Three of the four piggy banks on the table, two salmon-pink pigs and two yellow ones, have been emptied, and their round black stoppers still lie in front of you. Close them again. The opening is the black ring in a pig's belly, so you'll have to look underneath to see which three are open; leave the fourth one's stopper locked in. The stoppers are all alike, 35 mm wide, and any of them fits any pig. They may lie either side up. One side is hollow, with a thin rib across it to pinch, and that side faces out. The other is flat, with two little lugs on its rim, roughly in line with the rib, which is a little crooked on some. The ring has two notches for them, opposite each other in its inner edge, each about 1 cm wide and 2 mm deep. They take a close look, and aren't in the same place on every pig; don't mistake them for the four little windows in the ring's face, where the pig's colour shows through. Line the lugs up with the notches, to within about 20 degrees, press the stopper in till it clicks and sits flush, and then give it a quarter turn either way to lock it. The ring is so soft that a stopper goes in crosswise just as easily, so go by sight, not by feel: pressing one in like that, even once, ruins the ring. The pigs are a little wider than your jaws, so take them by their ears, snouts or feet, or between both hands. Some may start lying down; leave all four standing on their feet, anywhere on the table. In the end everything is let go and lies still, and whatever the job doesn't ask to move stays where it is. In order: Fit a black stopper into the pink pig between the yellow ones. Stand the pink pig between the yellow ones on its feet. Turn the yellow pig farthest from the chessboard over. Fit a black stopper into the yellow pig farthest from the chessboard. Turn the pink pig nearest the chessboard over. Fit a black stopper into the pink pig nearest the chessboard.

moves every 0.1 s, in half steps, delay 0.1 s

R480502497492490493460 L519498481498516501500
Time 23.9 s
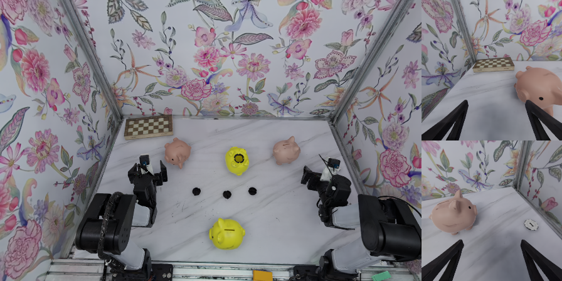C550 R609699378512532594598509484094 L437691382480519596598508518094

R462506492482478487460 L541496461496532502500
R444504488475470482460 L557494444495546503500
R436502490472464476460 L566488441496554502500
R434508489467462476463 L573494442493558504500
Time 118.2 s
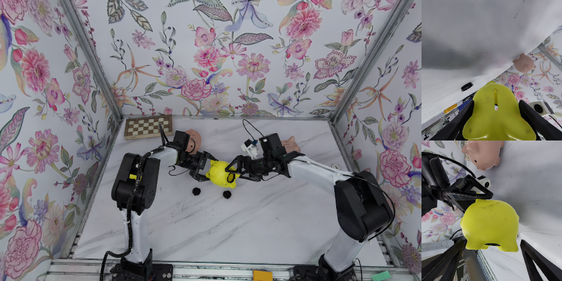C550 R522689369421560513562576518092 L507701379587550499534443575073

hold
L493498504
L487498505
L467484488505500502490
L449472470508500503490
L444466466511500503490
R515490499 L439460455513500503490
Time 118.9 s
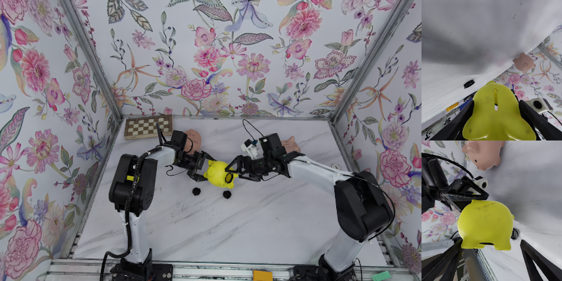C550 R521689368421559512561577519092 L504698377586551499535442574073

R539490505497504495500 L434456451514500502490
R554492508496508493500 L430458446513500503490
R554506508496508479500 L427454441513502503490
R527510495498498474500 L436454441513504503490
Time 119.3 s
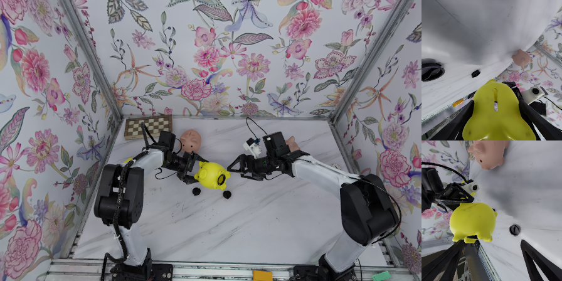C550 R525686368421560513561577518093 L494690372585552505535437570073

R503506485499492471500 L442466435511506503490
R491506487500488469500 L440470432509504504490
R485518488498488465500 L440470432509504504490
R486532489497490463500 L443470433506504503490
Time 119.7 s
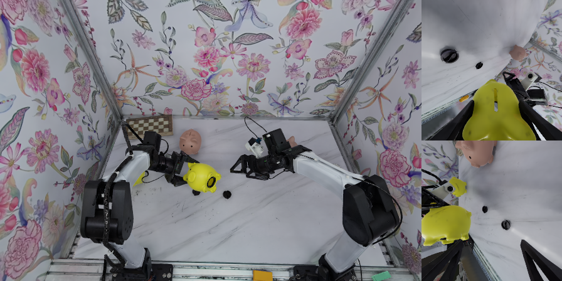C550 R527686367429570512571568520093 L485682365584553509536432564073

R487546489494490463500 L443470433506506503490
R489552488492490459500 L442470431506506503490
R488546490493492461500 L445468432506506503490
R486546489496490457500 L464476449505506502490
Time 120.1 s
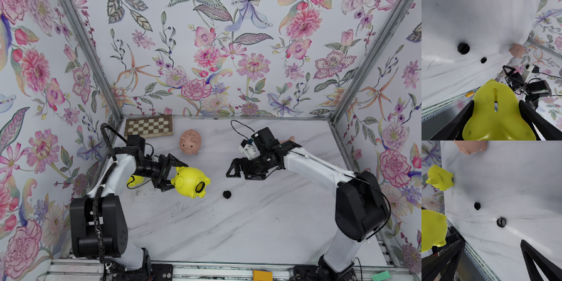C550 R525690365442581508580555523093 L475676357583554512537429560073

R486550487496490453500 L484486465503506501490
R485554485495488446500 L498496479500506500490
R487558484493488443500 L498500488
R492556484492490446500 L498500492
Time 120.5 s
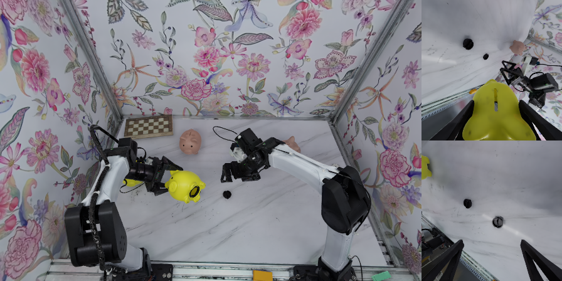C550 R521695363460592505588537529093 L473673353583554512539428557073

R498552483492492450500 L498500492
R505546484493494456500 L497500495
R507534487494496467500 L498500496
R506530490494498471500
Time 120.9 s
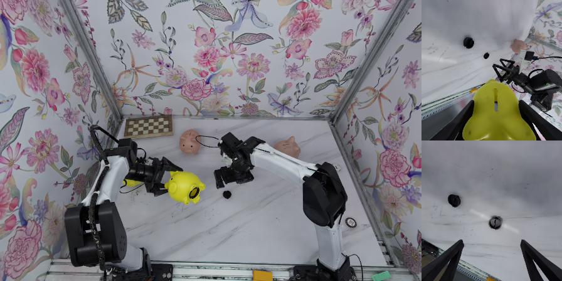C550 R518700362479598502592519534093 L472673352583554511539428557073

R503528492495498473500
R497532490495498473500
R497534486494498471500
R497536486494498471500
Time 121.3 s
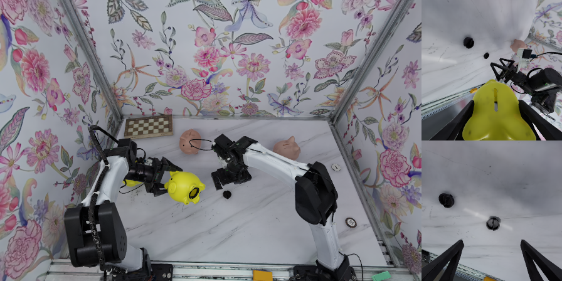C550 R517702361489599502593509537093 L472673352583554511539428557073

R502530490494500476500
R505524493495502482500
R508520494494504488500
R505518493495504491500
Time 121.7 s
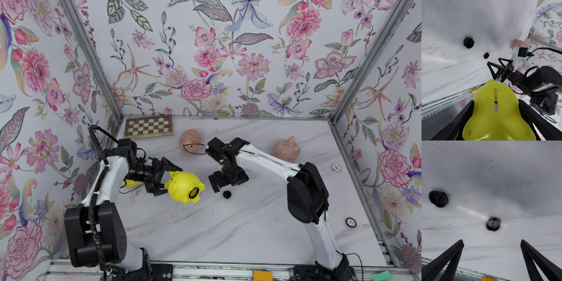C550 R517703360497600502592502539093 L472673352583554511539428557073

R502518495496504493500
R503518496496504493500
R500516496496502493500
R500512496497502495500
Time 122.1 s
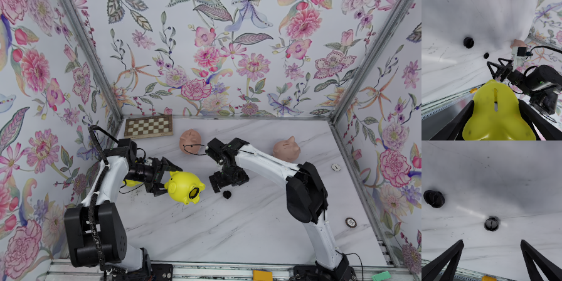C550 R517705360499600501593501537093 L472673352583554511539428557073

R498504496
hold
hold
hold
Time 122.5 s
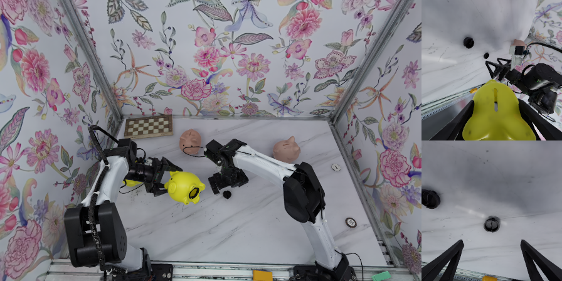C550 R517706360501600500593499537093 L472673352583554511539428557073

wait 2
R500512500500500500494
R498522501500500500494
R498528501500500500488
R500534500498500501488
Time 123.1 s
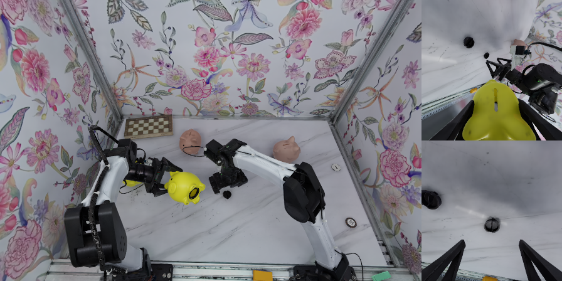C550 R517706360500600500593500537086 L472673352583554511539428557073

R502536499497500499488
R500534500498500501488
R500532500500500500488
R502532499498498501488
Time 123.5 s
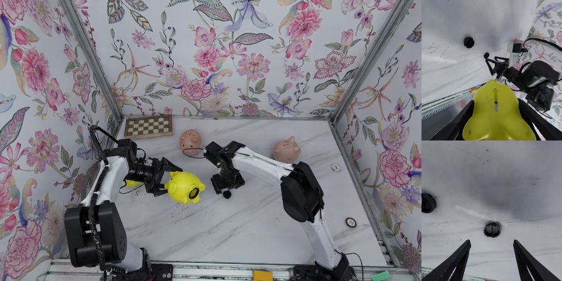C550 R517709360500600500593500537067 L472673352583554511539428557073

R502528499498498501488
R502522499498500501488
R501518497498500501488
R503516496497500499488
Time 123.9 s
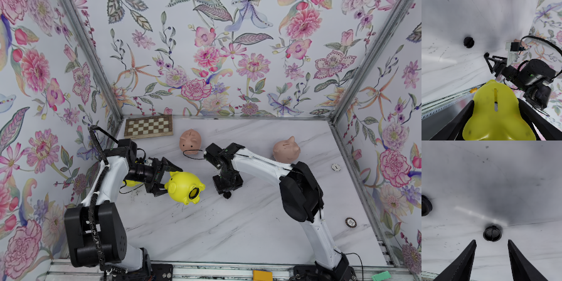C550 R516711360500600500593500537049 L472673352583554511539428557073

R503516496497500499488
R504516495497500499488
R503512496497498499488
R502508499498498501488
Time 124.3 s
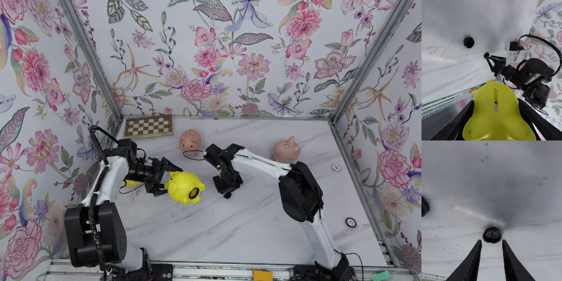C550 R517713360501600500593499537031 L472673352583554511539428557073

R500502500500500500488
R500500500501500502488
R499498498500498500489
R500498500500500500493
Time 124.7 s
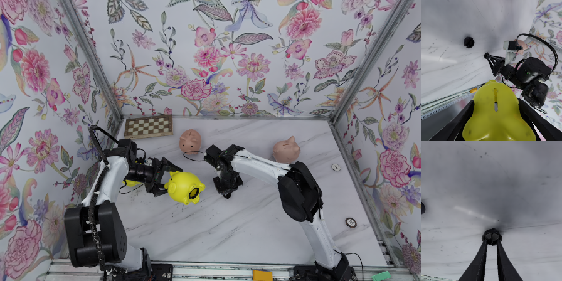C550 R517714360501600500593499537013 L472673352583554511539428557073

R498494501
R498494501
R498494501
R498494501
R498494501
R498494501
R498500501
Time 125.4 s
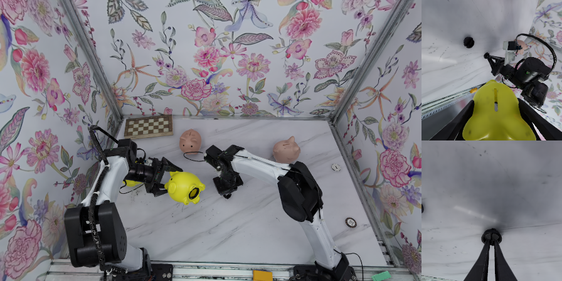C550 R517714360501600500593499537008 L472673352583554511539428557073

R498506501
R499512498
R499516498
R499520498
R501524497
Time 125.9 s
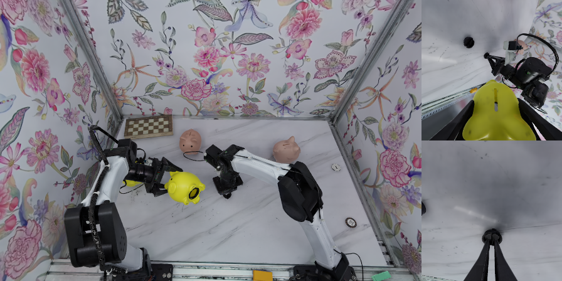C550 R517714360500600500593500537008 L472673352583554511539428557073

R503522496
R503520496
R503518496
R503518496
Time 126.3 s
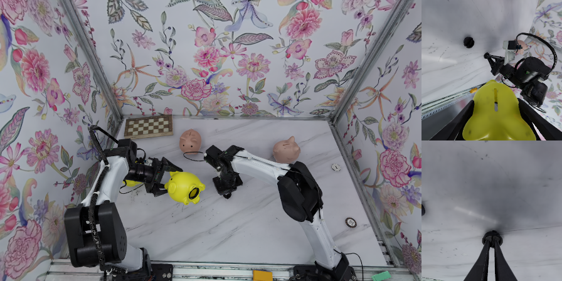C550 R516714360500600500593500537008 L472673352583554511539428557073

R503516496
R501510497
R499504498
hold
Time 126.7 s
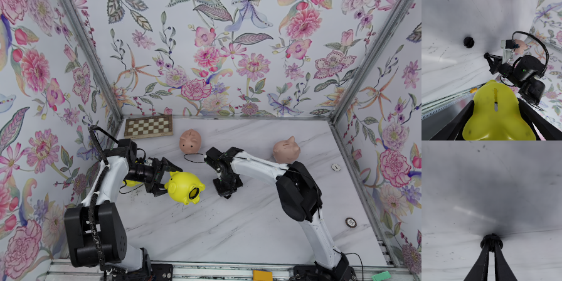C550 R517717360501600500593499537008 L472673352583554511539428557073

hold
hold
R500500500500500500492
R500500500500500500492
hold
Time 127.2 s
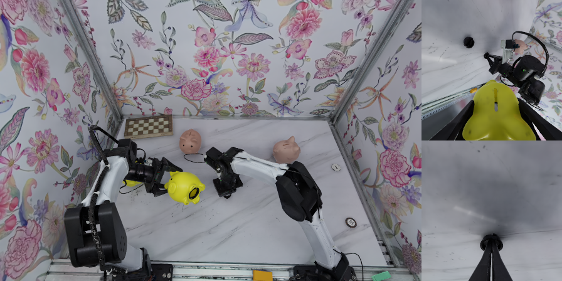C550 R517717360501600500593499537001 L472673352583554511539428557073

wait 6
R500484500
R500470500
R500438500
R498408501
R498420501
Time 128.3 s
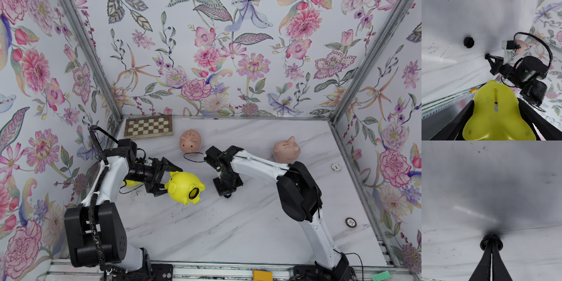C550 R517713360501600499593499537001 L472673352583554511539428557073

R504444495
R509466491
R507472492
R501472497
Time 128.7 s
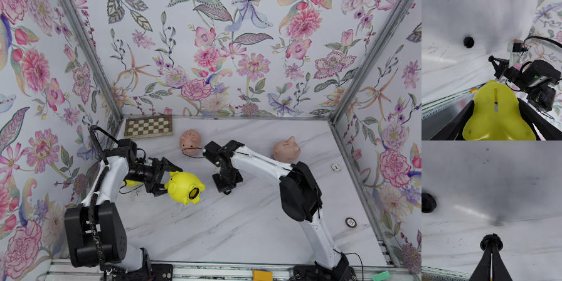C550 R517709360502600498593499537001 L472673352583554511539428557073

R500472500
R498472501
R497472504505500504500
R496476505505500504500
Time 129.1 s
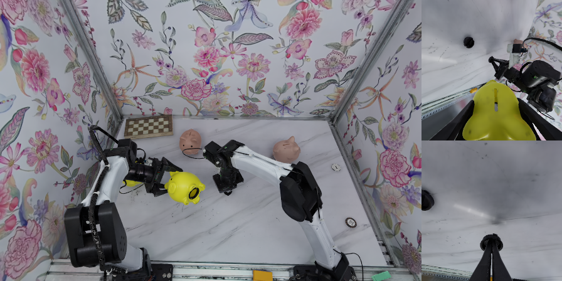C550 R517708359503600498593498537001 L472673352583554511539428557073

R496484505
R498494501
hold
R502504499
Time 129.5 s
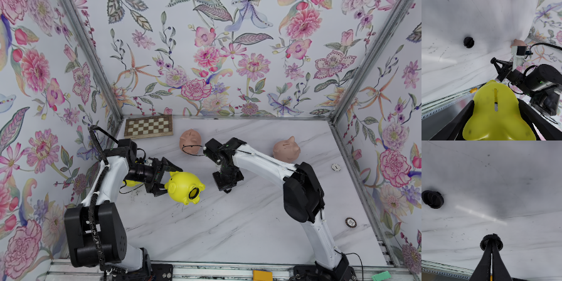C550 R516704360501600500593499537001 L472673352583554511539428557073

R502504499
R502504499
R502504499
R502504499
R502504499
R502504499
R502504499
R496488488514496509500
R490472476526492516500
R482452469540490525500
R464436483551490532500
R461436495554492535500
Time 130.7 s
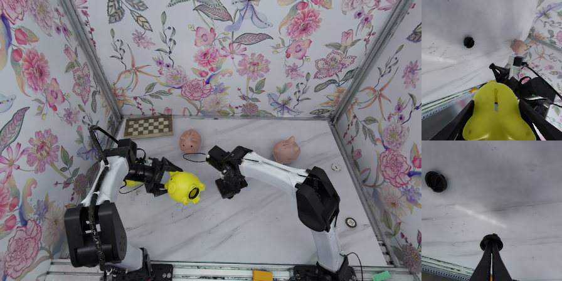C550 R518701352496600508591501542001 L472673352583554511539428557073

R464444500554494535500
R462448501554494535500
R462444500554494535500
R459436499555496537500
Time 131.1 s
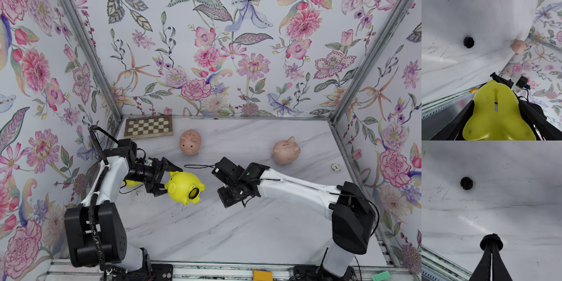C550 R516694345480594529587504549001 L472673352583554511539428557073

R460432501555496537500
R461434502551498534500 L510500528
R463436506549498533500 L522500556
R467444510542500530500 L528500571
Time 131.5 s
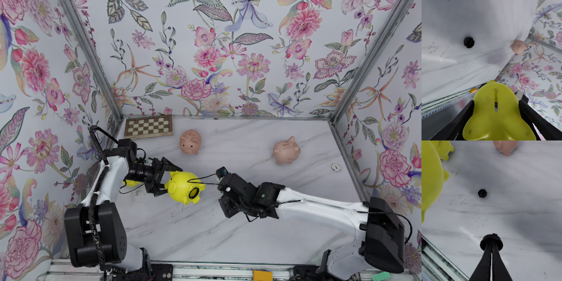C550 R513686340465581546583505555001 L473673353583554511539428558073

R471440504545498531500 L522500561
R470432498549496533500 L510500537
R468424490554494535500 L506498520
R465416489556494539500 L503498514
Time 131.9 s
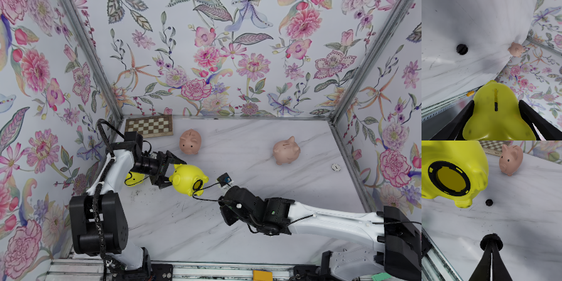C550 R510681336454567558580504560001 L475673359583554511538428558073

R464410492557496540500 L505498513
R467412492554498540500 L504498512
R473422500542500533500 L503500510
R472426510539502532500 L503502505
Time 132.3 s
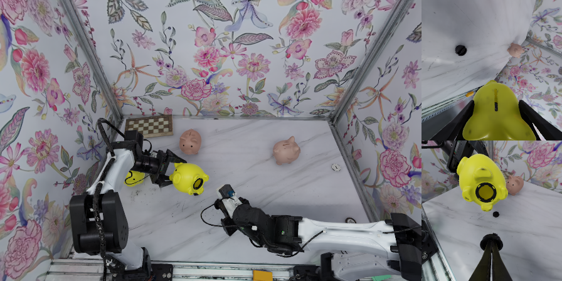C550 R507675330441546567575500566001 L475673361583554512538428558073

R472430515535502529500
R470440511533500528500
R476454510524500521500
R479470515517502516500
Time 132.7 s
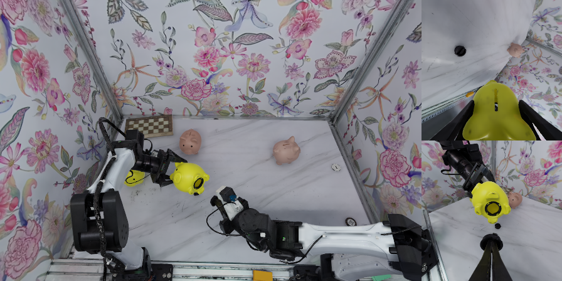C550 R504668330436530571574499567001 L476673361583554511539428558073

R481482519510504511500
R480492522508504507500
R479494524505504506500
R479490524506504508500
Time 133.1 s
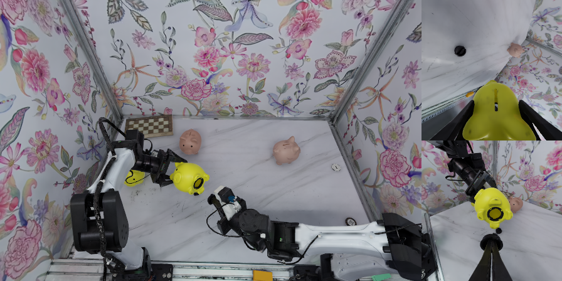C550 R502667331435526571573498568001 L476673361583554511539428558073

R481482524505504509500
R481476519506502511500
R483472515506502511500
R483474515506502511500
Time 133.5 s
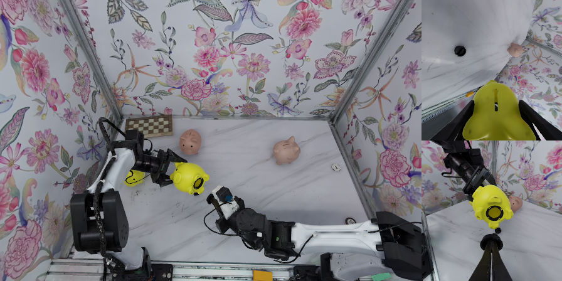C550 R501668332436527572574497567001 L476673361583554511539428558073

R485474515506502511500
R485474515506502511500
R488478511505500509500
R491484505504500507500
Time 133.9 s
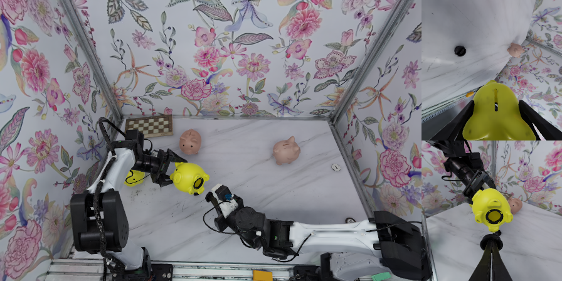C550 R500666334436523573575498566001 L476673361583554511539428558073

R495492503
R496498500
hold
hold
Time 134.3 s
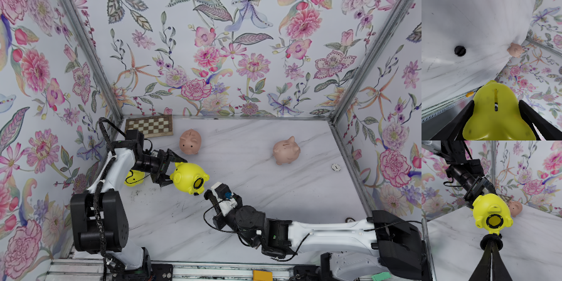C550 R499665334435521573575499566001 L476673361583554511539428558073

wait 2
R490508516505494493500
R483512532511490487500
R482512534511488487500
R480506526512486489500
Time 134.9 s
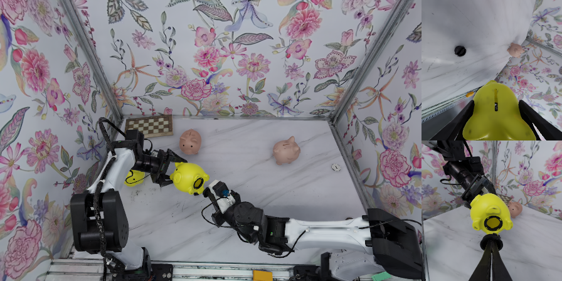C550 R498667339435522573573493568001 L476673361583554511539428558073

R478498518512486494500
R478496518511488494500
R481500516509490495500
R488500511507492496500
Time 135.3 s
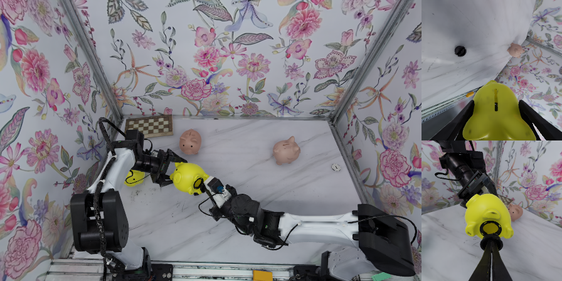C550 R495668342433522571570487570001 L476673361583554511539428558073

R488500508505494497500
R486500507504496498500
R485500510
R488502511
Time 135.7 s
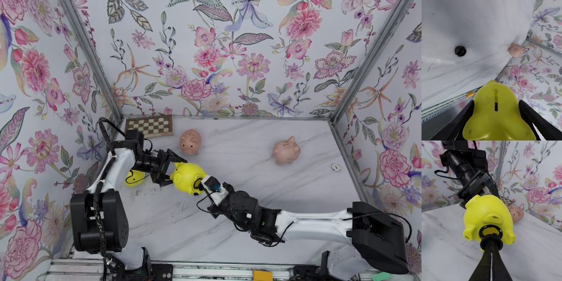C550 R493668344431521570568484572001 L476673361583554511539428558073

R495502507
R497500504
hold
hold
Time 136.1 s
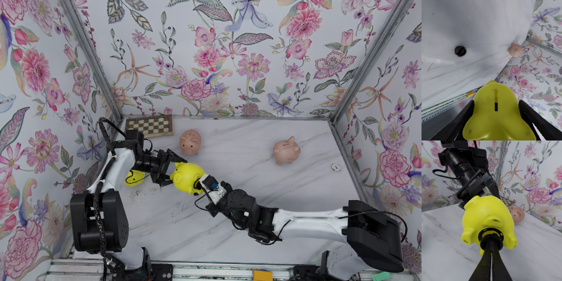C550 R492669345431521569568484572001 L476673361583554511539428558073

R496500502
R495500503
R493502504
R494502505
R494502505
R495502507
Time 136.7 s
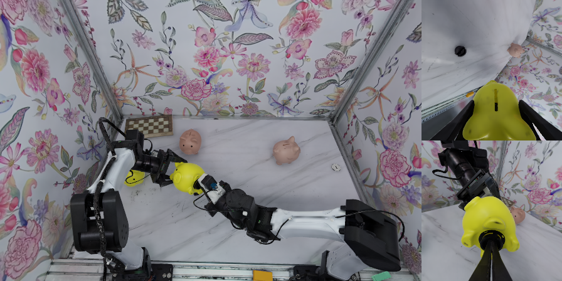C550 R491669345431521569568484572001 L476673361583554511539428558073

R491502509
R489502510
R491500509
R493498504 L502498495
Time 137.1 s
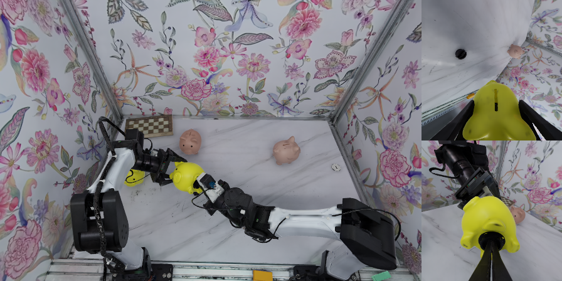C550 R491670347432522570568484572001 L475674362582555513540428556073

R494496501 L503496494495502496490
R494496501 L504496491495502496490
R494496501 L504496491495502496490
R496496500 L503496492
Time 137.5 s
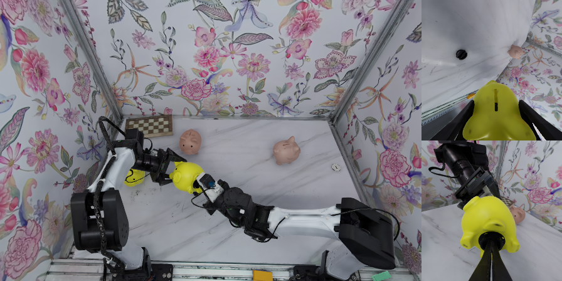C550 R490670347432522570568484571001 L475674362582556513540428557073

R496496500 L505494493
R496494502 L505494493
R498496501 L506496495
R498496501 L506496495
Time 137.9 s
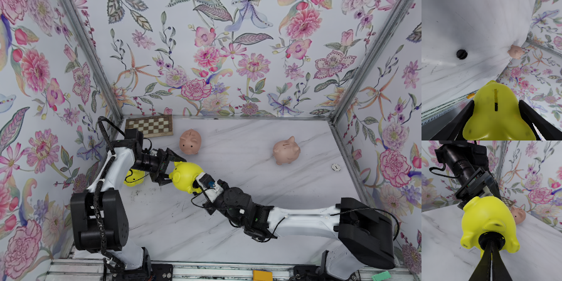C550 R490670347431521569568484572001 L475674362582556513540428557073

L506498495
L506498495
L506498495
L506496495
L506496495
L506496495
R501498502 L511494490496502493490
R501500502 L517488485495502491490
R503502505 L526482476492506484490
R502506508500502500500 L535474468489508479490
R504518516498504496500 L557452446481514463490
R504528525497506495500 L580430420473520448490
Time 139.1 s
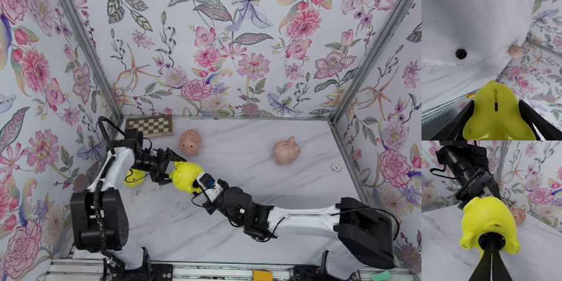C550 R490669347431521569568484572001 L475673362583554512539428557073

R505530522496506493500 L576434425473518451490
R506532520495504491500 L570438426472516454490
R504520507496502493500 L543464448479510473490
R502510495498498496500 L516490474488504490490
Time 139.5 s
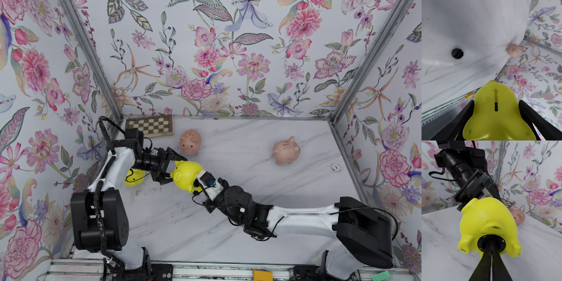C550 R490669348431519570568485571001 L476672363584553513538426555073

R501508493 L510496479491502496490
R502506490 L503502485493500499490
R502506490 L503502485493500499490
R502506490 L505502484492500497490
R502506490 L505502484492500497490
R502506490 L505502484493500499490
R502506490 L505500484493500499490
R502506490 L505500484492500497490
R502506490 L505500484492500497490
R502506490 L505500484493500499490
R502506490 L505502484493500499490
R502506490 L505500484493500499490
R502506490 L505500484493500499490
R502506490 L505502484492500497490
R502506490 L505500484492500497490
R500504496488504511500 L504500491495500498490
R500500500475508526500 L504498498499500498490
R500500500454514546500 L504498498
R500500500440520563500 L504498498
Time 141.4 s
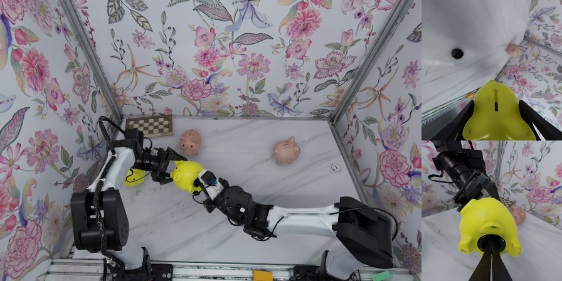C550 R490669348431520570570493571001 L476672363584553513538426555073

R499500498424526580500 L504498498
R499500498414530590500
R499500498408534597500 L504500498
R500500500403536600500 L504500498
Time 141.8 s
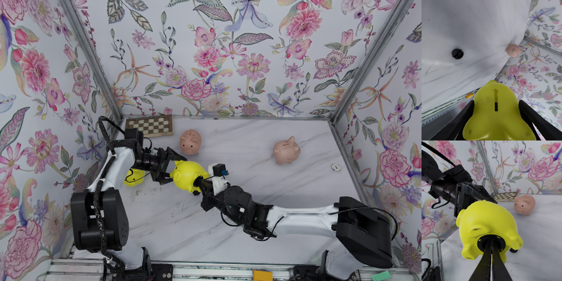C550 R490669349432520571571541557001 L476672363584553513538426555073

R500500500407534595500
R502500499410532592500 L504500498
R502500499425528577500
R501500497436524564500 L504500498500502500490
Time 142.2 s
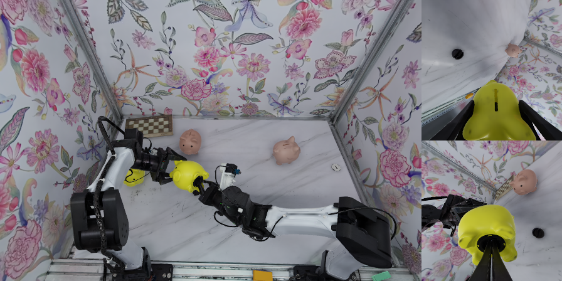C550 R490669349434521572548586519001 L475672363584553513538426555073

R501500497458518544500
R501500497475512526500 L504500498
R501500497487508514500 L503502496
R501502497492506506500 L503502496
